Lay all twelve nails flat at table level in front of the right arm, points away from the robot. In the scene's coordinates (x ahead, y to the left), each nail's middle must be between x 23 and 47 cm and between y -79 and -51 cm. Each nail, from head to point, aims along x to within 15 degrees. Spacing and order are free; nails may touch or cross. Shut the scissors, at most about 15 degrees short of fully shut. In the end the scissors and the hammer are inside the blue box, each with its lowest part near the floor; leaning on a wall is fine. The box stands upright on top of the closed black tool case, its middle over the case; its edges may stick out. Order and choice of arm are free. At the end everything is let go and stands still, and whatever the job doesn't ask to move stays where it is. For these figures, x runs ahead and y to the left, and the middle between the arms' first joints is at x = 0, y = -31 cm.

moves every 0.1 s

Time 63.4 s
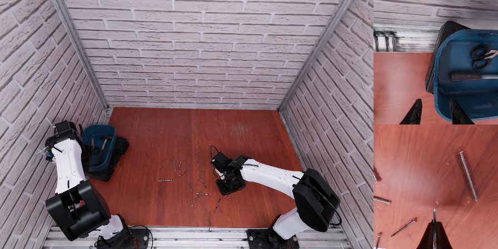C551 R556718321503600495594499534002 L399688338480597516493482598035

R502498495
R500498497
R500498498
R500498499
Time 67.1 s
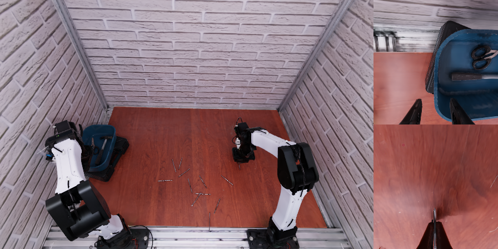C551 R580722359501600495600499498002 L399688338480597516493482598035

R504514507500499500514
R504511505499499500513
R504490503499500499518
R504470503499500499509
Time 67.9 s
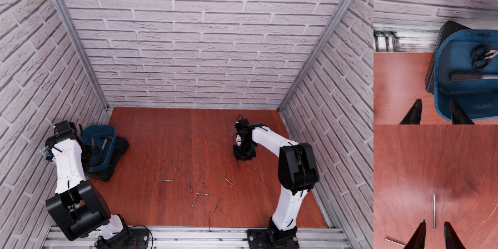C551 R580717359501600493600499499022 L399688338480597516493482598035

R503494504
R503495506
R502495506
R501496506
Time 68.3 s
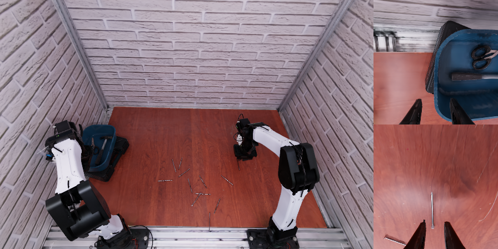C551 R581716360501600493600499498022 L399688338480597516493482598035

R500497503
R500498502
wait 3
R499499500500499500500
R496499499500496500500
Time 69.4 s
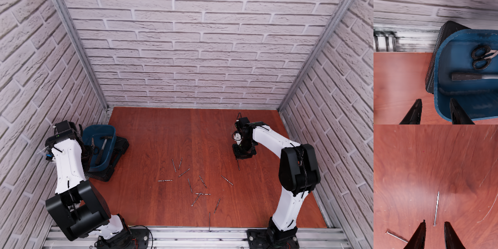C551 R578714361501600496599500512022 L399688338480597516493482598035

R476506476497470501500
R475508473497466501500
R473507472498462501500
R472507470498458502500
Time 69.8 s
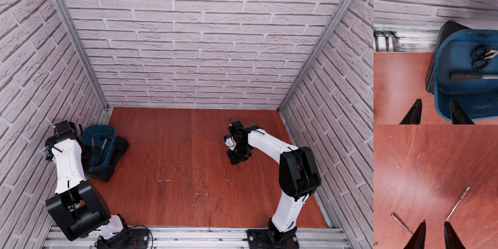C551 R571714355501600495590501544022 L399688338480597516493482598035

R471507468498455502500
R471507467498452503500
R472508464498450503500
R474508462498449503500
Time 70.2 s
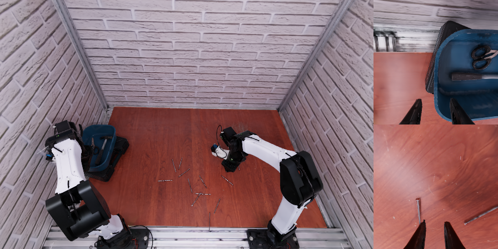C551 R562714347501600495560503580022 L399688338480597516493482598035

R475508460498448503500
R477508459498447504500
R478509458498447504500
R481509458498447504500
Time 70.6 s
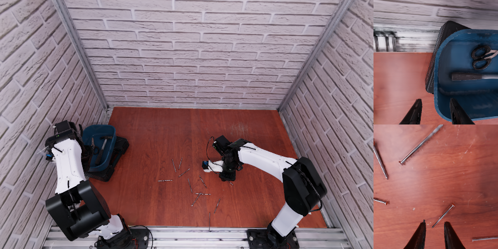C551 R553714338500600496513504599022 L399688338480597516493482598035

R483510458498448504500
R485510458498449504500
R488510459498451504500
R490510460498453504500
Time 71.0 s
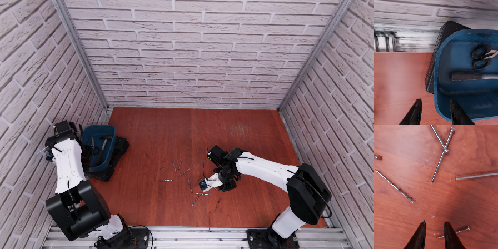C551 R547714328499600496463503593022 L399688338480597516493482598035

R493510462497456504500
R495510464497459503500
R497510467497462503500
R498510469497466502500
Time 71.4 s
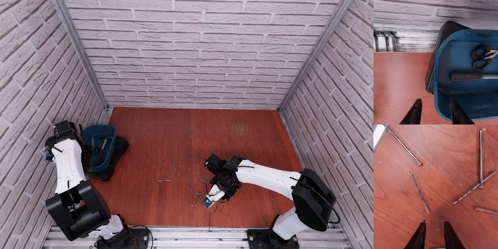C551 R543715319496600495430501571022 L399688338480597516493482598035

R500510472497470502500
R501510475497475501500
R502509478497480500500
R503509483496486500500
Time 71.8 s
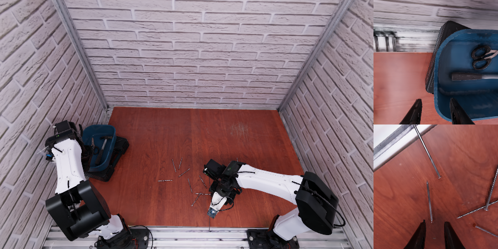C551 R541715315495600495416499554022 L399688338480597516493482598035

R504509486496492499500
R505509488496495499500
R505509489496497498500
R504508489496498498500
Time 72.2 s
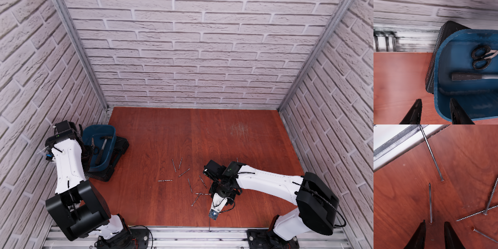C551 R541715313495600494413498549022 L399688338480597516493482598035

R504508490496499498500
R504507491497499498500
R503506494498499498500
R502504497
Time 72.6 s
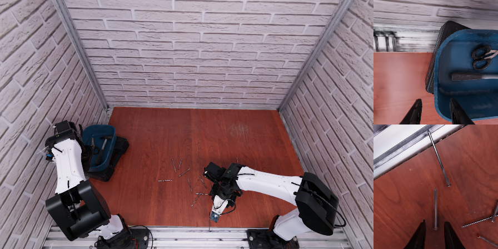C551 R542717311496600492412500548022 L399688338480597516493482598035

R501502499
R501502499
R501502499
R501502499
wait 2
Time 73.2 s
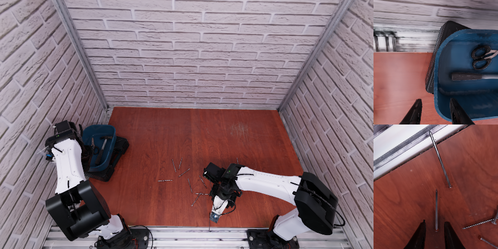C551 R542717311497600492412501548022 L399688338480597516493482598035

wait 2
R498511502500500500506
R497522503500499500506
R497524502
R496518503
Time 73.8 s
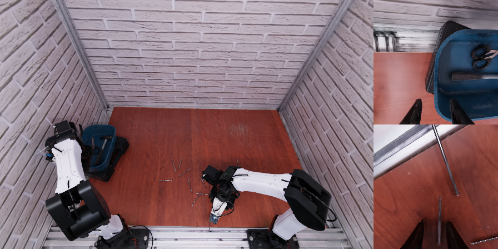C551 R542724310499599490412504547028 L399688338480597516493482598035

R494509505502499503500
R494506505502499503500
R494509504502499503500
R495512504501499503500
R496509503501499502483
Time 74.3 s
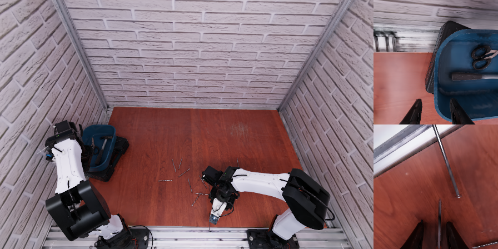C551 R542724310498599490412503547024 L399688338480597516493482598035

R496505503501499502483
R498505502501500501480
R501504501500500500489
R503487500
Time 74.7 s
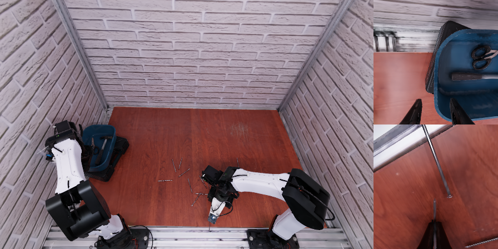C551 R540725311496600491412500547002 L399688338480597516493482598035

R503469499
R503470499
R500473502
R501484502
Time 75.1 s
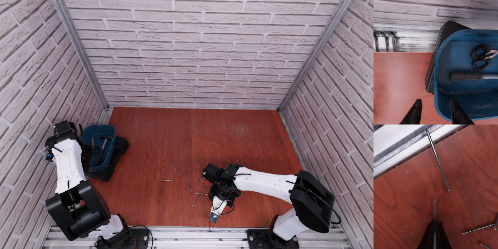C551 R541719311496599491412501547002 L399688338480597516493482598035

R502490501
R500491502
R498491503
R497491504
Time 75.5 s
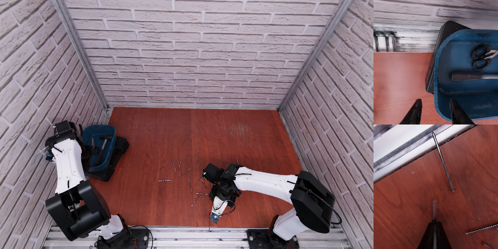C551 R542719310498599489412503547002 L399688338480597516493482598035

R497493504
R499496503
hold
hold
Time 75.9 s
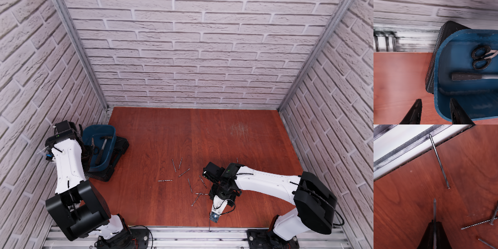C551 R541717311496599491411501546002 L399688338480597516493482598035

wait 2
R502499503501504499499
R503497506501508498499
R507495510501514497499
R509493514501520497499
R512494516501524496499
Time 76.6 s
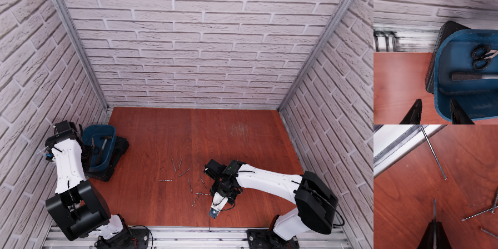C551 R543715314497600492418502557002 L399688338480597516493482598035

R514495517501527496499
R515496518502528496499
R515497518502529496499
R514498519502529496499
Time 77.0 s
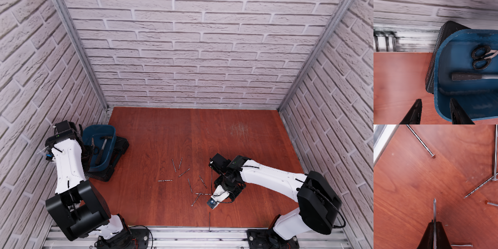C551 R549714319498600493435504576002 L399688338480597516493482598035

R513499519502529496499
R513499520502529496499
R514500520502530497499
R514501520501530497499
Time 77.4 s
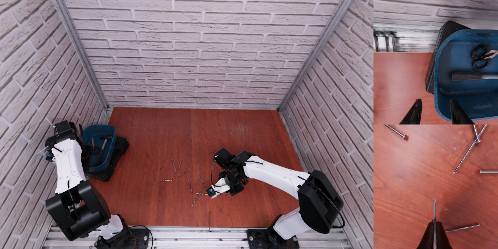C551 R553713325499600495456504590002 L399688338480597516493482598035

R514502519501530497499
R512502520502529497499
R512503520502529497499
R513504521501530497499
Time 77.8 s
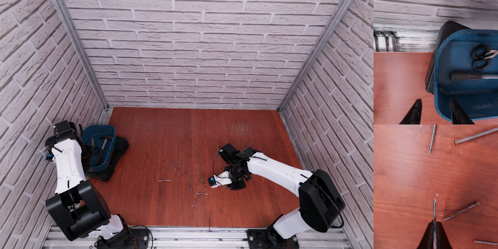C551 R559713330500600497486503599002 L399688338480597516493482598035

R513505522501530497499
R513505522502530498499
R512505521502530498499
R512505522502530498499
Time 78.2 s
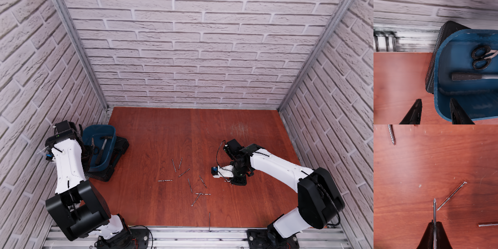C551 R564712334501600498511502599002 L399688338480597516493482598035

R511505524503530499499
R511505525503530499499
R511505525503530499499
R511505525503530499499
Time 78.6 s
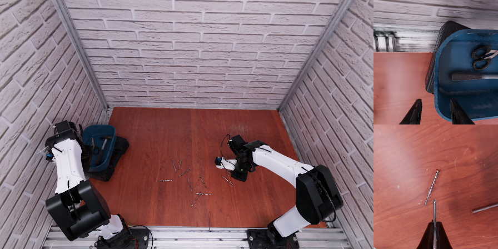C551 R569712340502600499542500591002 L399688338480597516493482598035

R512506525503530500499
R512506525503530500499
R512505525504530500499
R511505526504530500499
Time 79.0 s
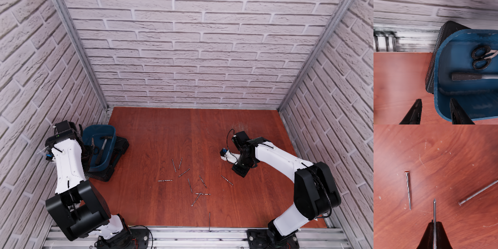C551 R574712344502600500565499576002 L399688338480597516493482598035

R512505526504530500499
R512506526504530500499
R513506526504530501499
R513507526504530501499
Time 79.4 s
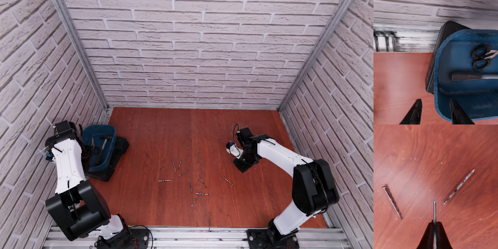C551 R577713348501600502582498558002 L399688338480597516493482598035

R513508527504530501499
R512511527504530501499
R512513526504530501499
R511516525505530502499
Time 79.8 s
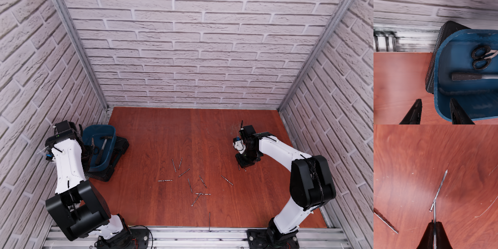C551 R582715353501600503596499530002 L399688338480597516493482598035

R511518524505531502499
R509520522505527501499
R508522519504524501499
R506523516504516500499
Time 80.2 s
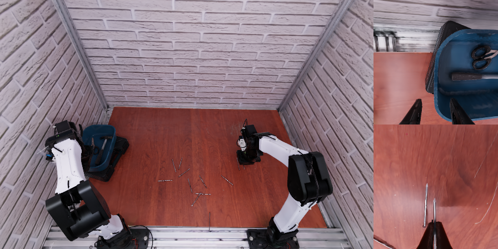C551 R584718357500600505600500506002 L399688338480597516493482598035

R506523512503510500499
R505523509502506499499
R505522506501504499499
R504518504500503499514
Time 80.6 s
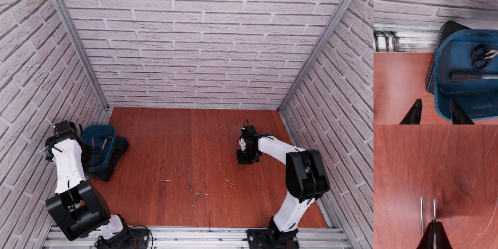C551 R584721359499600507600501501002 L399688338480597516493482598035

R504514502500503499513
R503493501500503499518
R503473501500503498508
R502474502501502499505
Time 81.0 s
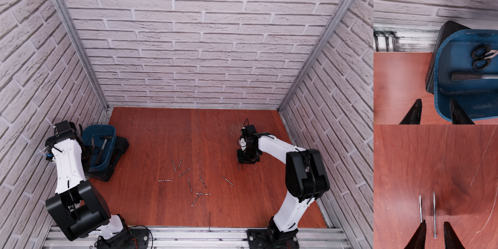C551 R584719359500600506600500501021 L399688338480597516493482598035

R502479504502502499500
R503491501
R503499500
R503500503
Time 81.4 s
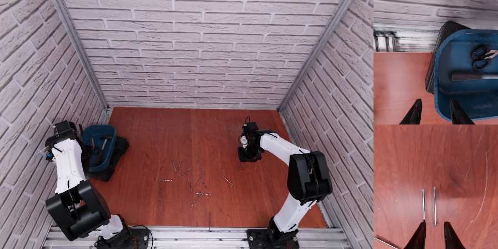C551 R584715359499600506600501501022 L399688338480597516493482598035

R502500505502502499500
R502500506503502499500
R502500505502502499500
R501500504
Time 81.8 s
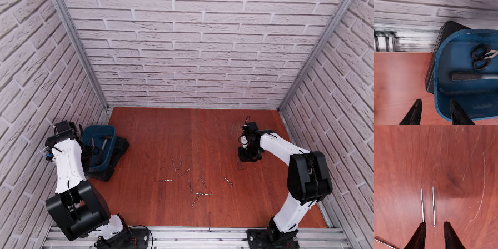C551 R585715359501600506600500499022 L399688338480597516493482598035

R501500503
R500500503
R500500502
hold
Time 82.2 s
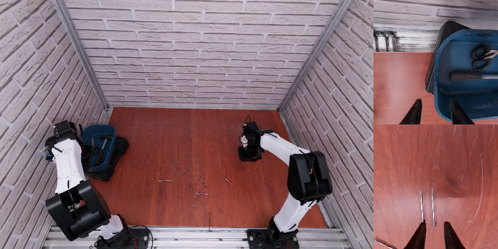C551 R585715359501600507600499498022 L399688338480597516493482598035

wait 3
R493501499500498500500
R474502496498494500500
R449503491496489500500
R421504481494483501500
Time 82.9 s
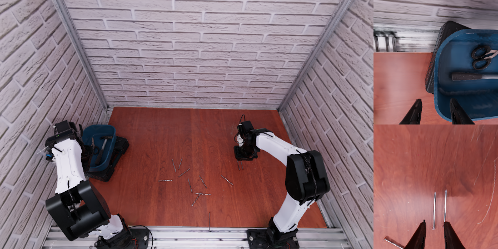C551 R576714360500600509600499506022 L399688338480597516493482598035

R405508466491480500500
R402510450489480498500
R409510440488481497500
R422509436489483496500
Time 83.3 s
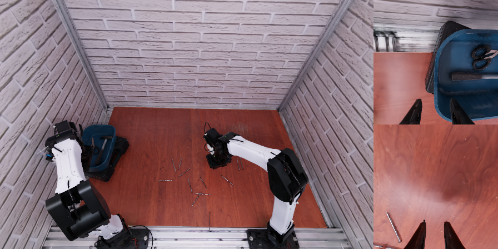C551 R546715351499600504596500529022 L399688338480597516493482598035

R443508441490487495500
R466507455492492496500
R488507473494498496500
R500506484495501497500
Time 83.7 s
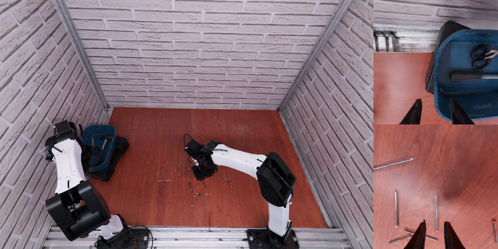C551 R530716337501600499591500542022 L399688338480597516493482598035

R504506491495501497500
R504506492496501497500
R504505493496500497500
R504505493496500498500
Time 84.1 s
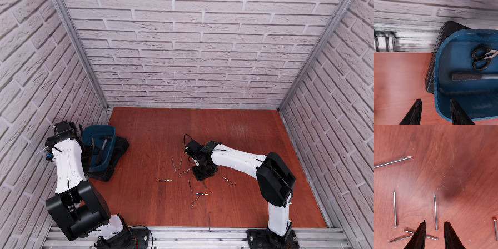C551 R530716337502600498591499541022 L399688338480597516493482598035

R503505494497500498500
R502503495
R501502497
R501501498
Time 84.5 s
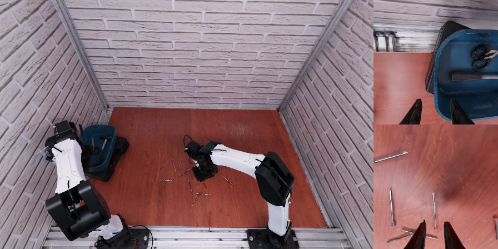C551 R531717336503600496591498541022 L399688338480597516493482598036

R501501499
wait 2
R501512497499497500506
R502523495500494500506
R502526495500495500500
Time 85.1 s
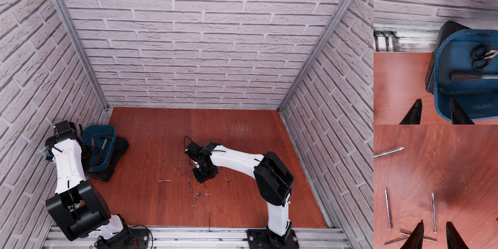C551 R532720335504600495591498542027 L399688338480597516493482598036

R500523497500495500500
R496515501501496502500
R495511502502497502500
R497512500501497502500
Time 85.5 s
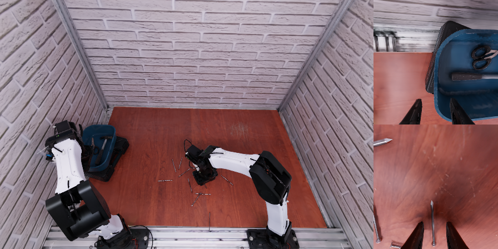C551 R532724335505600495590498543027 L399688338480597516493482598036

R498514500
R499510499500498500483
R499505498500498500483
R501505499501498500480
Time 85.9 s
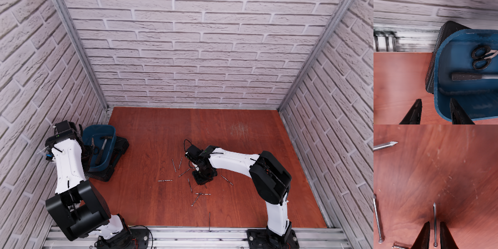C551 R531724335503600495590499543007 L399688338480597516493482598036

R501504499501498500489
R501487498
R501469498
R501470498
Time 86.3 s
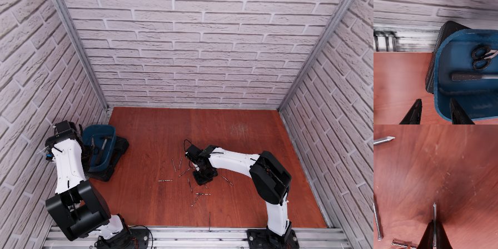C551 R532723334505600494590499543002 L399688338480597516493482598036

R498473500
R498480500502498502499
R498485500502498502499
R497485501503498502499
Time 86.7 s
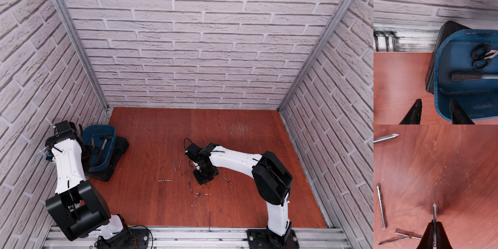C551 R533720334506600493590498543002 L399688338480597516493482598036

R496486503503498503499
R496487503503498503499
R496490502502498502499
R498496501
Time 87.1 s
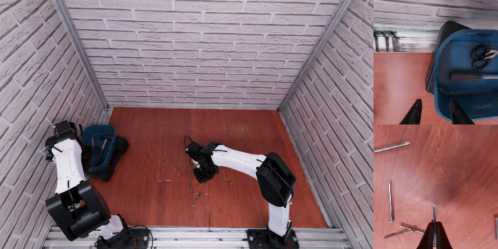C551 R532717335503600495589499545002 L399688338480597516493482598036

hold
R501502499
R501502499
R501502499
hold
R501502500
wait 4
R506499502500502500499
R512495505500503500499
R522493510500506500499
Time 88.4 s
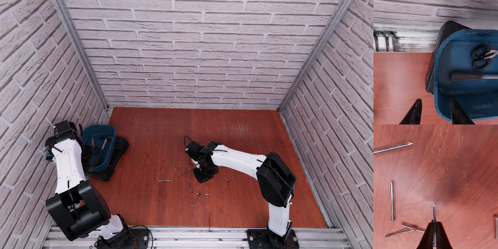C551 R531716335503600495589499545002 L399688338480597516493482598036

R531492513500507500499
R539492515500509499499
R541494515500509499499
R541497515500508499499
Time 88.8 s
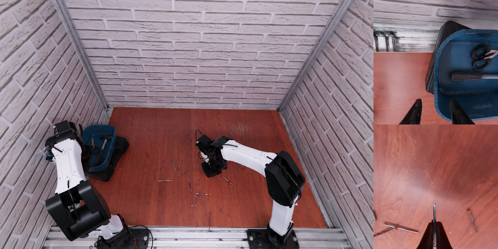C551 R543714340503600495593499536002 L399688338480597516493482598036

R541499515500508500499
R541499515500508500499
R540499516500508500499
R539499517501508501499
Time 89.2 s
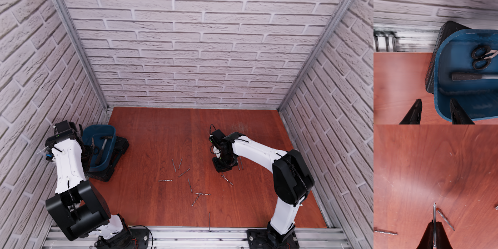C551 R555714345503600494597499526002 L399688338480597516493482598036

R539499517501507501499
R539499516501507501499
R538499517501507501499
R537499517501507501499
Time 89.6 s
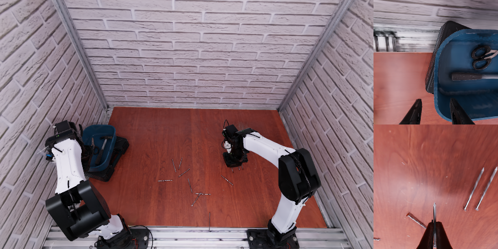C551 R568714350502600493599499516002 L399688338480597516493482598036

R537499517501507501499
R537500517501507501499
R537502518501508501499
R535508519501508501499
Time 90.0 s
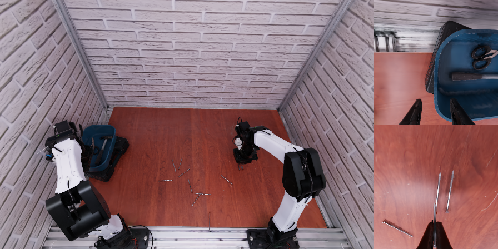C551 R581714354502600494600499507002 L399688338480597516493482598036

R533514521501508501499
R525523518501506501499
R518528515501505501499
R510525511
